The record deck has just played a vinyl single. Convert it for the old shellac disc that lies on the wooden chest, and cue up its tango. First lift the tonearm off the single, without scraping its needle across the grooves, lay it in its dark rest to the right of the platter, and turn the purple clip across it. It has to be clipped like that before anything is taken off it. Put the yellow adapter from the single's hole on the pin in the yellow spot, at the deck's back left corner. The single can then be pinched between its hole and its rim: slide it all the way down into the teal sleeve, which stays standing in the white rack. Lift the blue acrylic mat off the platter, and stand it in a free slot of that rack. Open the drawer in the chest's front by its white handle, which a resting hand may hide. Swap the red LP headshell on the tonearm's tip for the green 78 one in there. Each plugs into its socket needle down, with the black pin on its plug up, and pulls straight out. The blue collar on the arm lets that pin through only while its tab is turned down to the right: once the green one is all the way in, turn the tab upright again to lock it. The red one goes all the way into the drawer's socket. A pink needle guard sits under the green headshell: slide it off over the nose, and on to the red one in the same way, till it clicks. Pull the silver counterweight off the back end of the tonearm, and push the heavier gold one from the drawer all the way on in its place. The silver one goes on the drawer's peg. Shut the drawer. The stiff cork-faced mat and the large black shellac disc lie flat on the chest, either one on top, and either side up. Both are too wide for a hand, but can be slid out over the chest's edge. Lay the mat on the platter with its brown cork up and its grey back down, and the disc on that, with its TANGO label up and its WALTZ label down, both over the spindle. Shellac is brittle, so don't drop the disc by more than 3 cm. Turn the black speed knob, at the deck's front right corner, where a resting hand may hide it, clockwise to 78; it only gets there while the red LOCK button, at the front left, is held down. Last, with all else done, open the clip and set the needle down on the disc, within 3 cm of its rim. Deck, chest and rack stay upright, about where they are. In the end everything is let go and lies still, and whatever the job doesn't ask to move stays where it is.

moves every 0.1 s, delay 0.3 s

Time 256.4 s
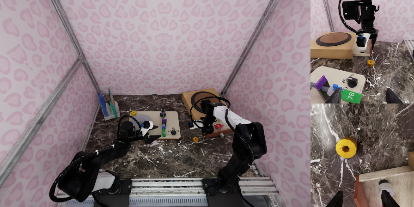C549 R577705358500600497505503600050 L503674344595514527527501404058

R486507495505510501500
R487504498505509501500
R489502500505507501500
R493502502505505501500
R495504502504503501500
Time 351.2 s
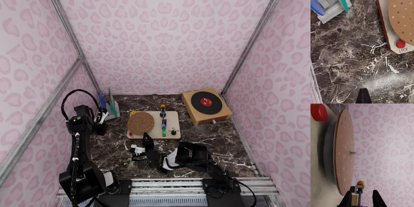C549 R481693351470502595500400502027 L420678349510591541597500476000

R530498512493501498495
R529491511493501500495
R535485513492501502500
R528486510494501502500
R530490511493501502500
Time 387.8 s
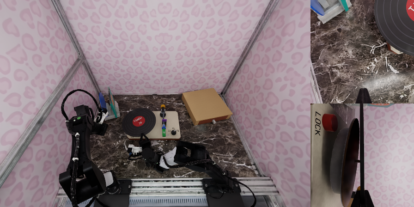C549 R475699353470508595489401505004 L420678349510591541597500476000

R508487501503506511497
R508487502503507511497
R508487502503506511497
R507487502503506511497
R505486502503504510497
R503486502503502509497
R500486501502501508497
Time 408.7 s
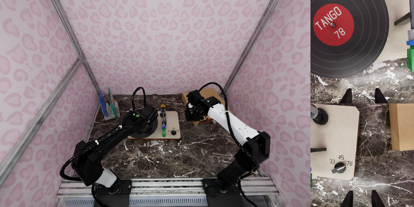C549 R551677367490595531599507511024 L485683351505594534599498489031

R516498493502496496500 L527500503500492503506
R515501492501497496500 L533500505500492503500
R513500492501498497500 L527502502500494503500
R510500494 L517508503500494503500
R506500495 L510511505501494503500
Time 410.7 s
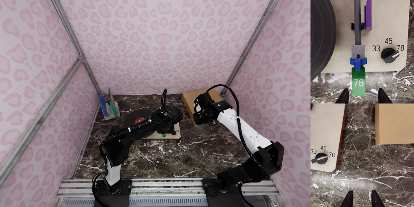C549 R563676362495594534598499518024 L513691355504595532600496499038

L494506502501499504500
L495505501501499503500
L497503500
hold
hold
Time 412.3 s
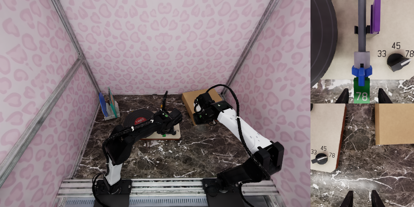C549 R563676362495594534598499518024 L512696357500594533600500501038

L499510504
L499508503
L499506502
L500503501
L500502501
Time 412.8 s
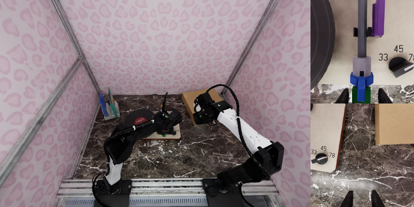C549 R563676362495594534598499518024 L512699358500594534600500501038

hold
L499502500499502501495
L499502500499502501495
L500501499499501501495
L500501499499501500495
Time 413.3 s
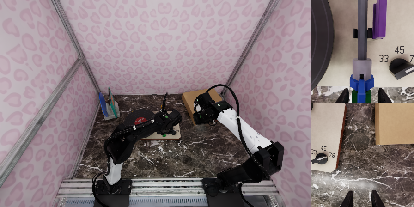C549 R563676362495594534598499518024 L512700359500594534600499501037

L500500499499500500495
L500499499500500500495
L501499499500500500495
L501499499500500500495
L501499499500500500495
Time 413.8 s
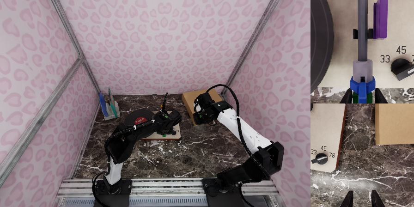C549 R563676362495594534598499518024 L512701359500594533600500500029

L501499499500500500495
L501499499500500500495
L500499499500500500495
L500499500500500500495
L500499500500500500508
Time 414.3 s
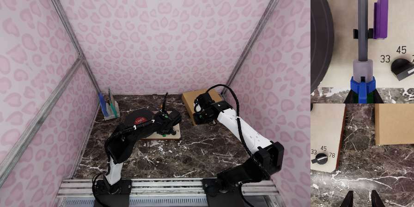C549 R563676362495594534598499518024 L512701359500594533600500500022

hold
hold
hold
L500497500498500500500
L500496499497500500500
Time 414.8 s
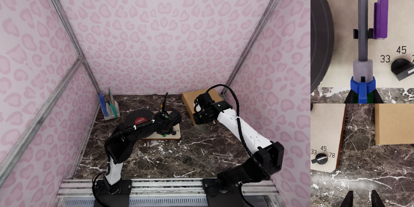C549 R563676362495594534598499518024 L512701359500594533600500500022

L501494499495500500500
L501493498495500499500
L501493498494501499500
L501493498494501499500
L501493499494501499500
L501493499494501499500
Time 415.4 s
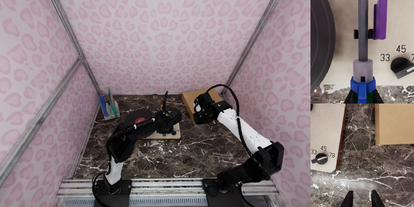C549 R563676362495594534598499518024 L512699359499595530600501500022

L501493499494501499500
L501493499494501499500
L501493499494501499500
L501493499494501499500
L501493499494501499500
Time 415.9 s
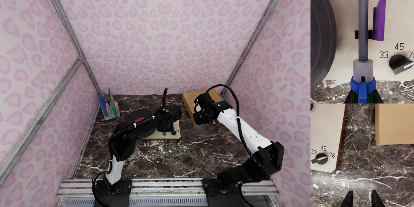C549 R563676362495594534598499518024 L512697359499597524600501501022

L500493499494501499500
L496493499495505499500
L491494500495508499500
L482496501497514499500
L475495503498519499500
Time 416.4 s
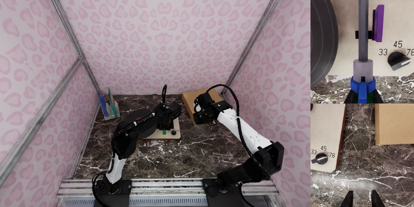C549 R563676362495594534598499518024 L511694359499598518600501500022

L469495505501524499500
L469492507503526497500
L471492509505526497500
L475495509506524497500
L485495506505518497500
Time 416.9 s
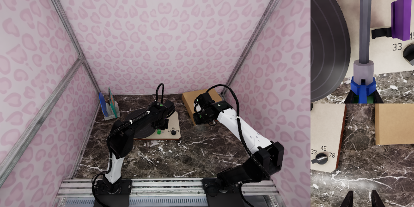C549 R563676362495594534598499518024 L503695360500599512598502482022

L490495505505514497500
L493495504505511497500
L494496503505509496500
L496495503506507495500
L499493502505505496500
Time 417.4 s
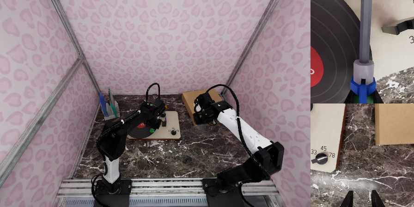C549 R563676362495594534598499518024 L494696363504599514592502461022

L500492501504504496500
L501491501503502497500
L501491501503502496500
L501492501504501496500
L502494501505501495500
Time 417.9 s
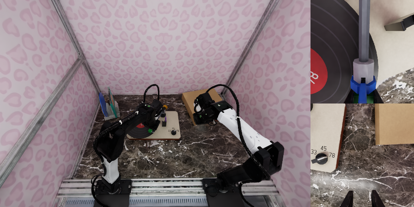C549 R563676362495594534598499518024 L492698363506598517589502455022

L502496501506501495500
L502500501505500496500
L501503500504500497500
L501503500504500497500
L501502501504500497500
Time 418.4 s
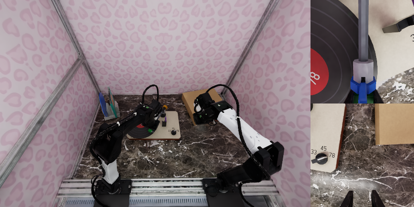C549 R563676362495594534598499518024 L492697363509597521589501454022

L501502501504500498500
L501503501504500498500
L501503500504500498500
L501502500504500497500
L501502500504500497500
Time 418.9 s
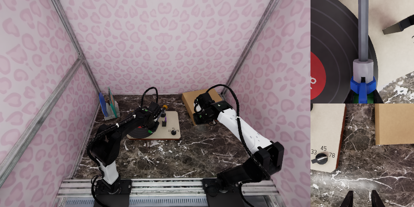C549 R563676362495594534598499518024 L492699363512596525589501454022

L501501500503500498500
hold
hold
hold
hold
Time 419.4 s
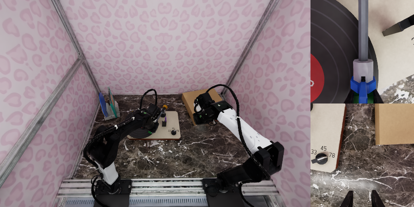C549 R563676362495594534598499518024 L492700363514595529589500454022

hold
hold
hold
hold
L500501500500500500518
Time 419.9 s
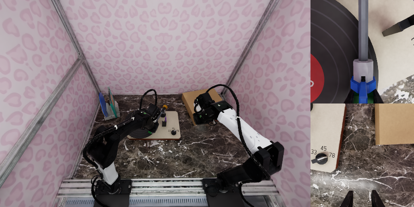C549 R563676362495594534598499518024 L492700363515595529589500454022

L500501500500500500518
L501500500500500500511
L502498502
L501498502
L501498502
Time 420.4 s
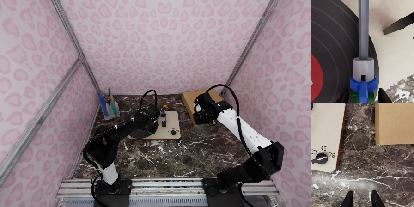C549 R563676362495594534598499518024 L491701363514595529589500454039

L501492501
L500487499
L499478498
L498469497
L497456495
L495449491
L483450482502499499500
L471455474504499498500
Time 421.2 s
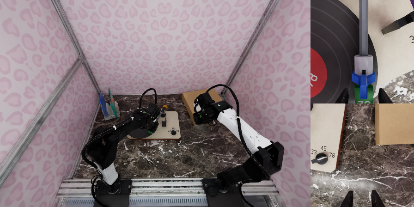C549 R563676362495594534598499518024 L491697363514595529589500454039

L461467469506498498500
L457479470506498498500
L461491474505498498500
L469495480504499499500
L476496484504500499500
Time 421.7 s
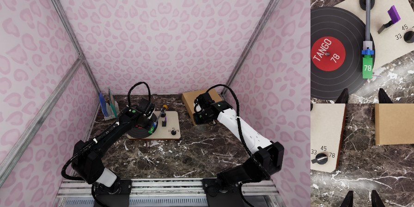C549 R563676362495594534598499518024 L484677356519590538590499456039

L482495488504501498500
L485497490503501498500
L489498492
L492499494501502499500
L493500494501502500500
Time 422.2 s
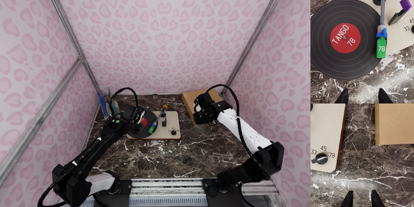C549 R563676362495594534598499518024 L472673349520587546592500460039

L493501494501501500500
L493501494
L492501494501501500500
L494502495
L496503496
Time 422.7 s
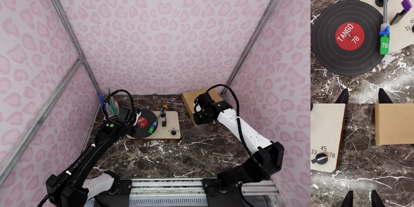C549 R563676362495594534598499518024 L468671347521585549592500460039

L499503498
L500504498
L500504498
L500504498
L500504498
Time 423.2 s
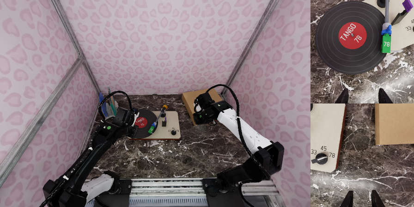C549 R563676362495594534598499518024 L466671346521584550592501460039

L500503499
hold
hold
hold
hold
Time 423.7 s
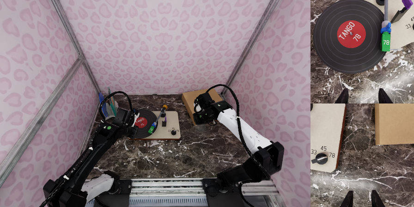C549 R563676362495594534598499518024 L466671345521584549591501459039

hold
hold
hold
hold
hold
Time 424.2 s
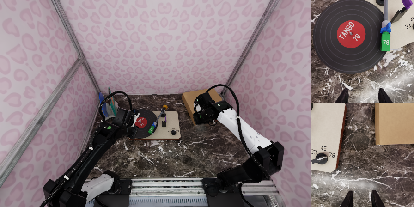C549 R563676362495594534598499518024 L466672345522584549591501459039

hold
hold
hold
hold
hold
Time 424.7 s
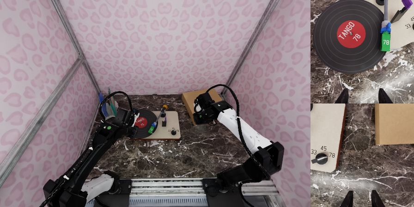C549 R563676362495594534598499518024 L466672345522584549591501459039

done
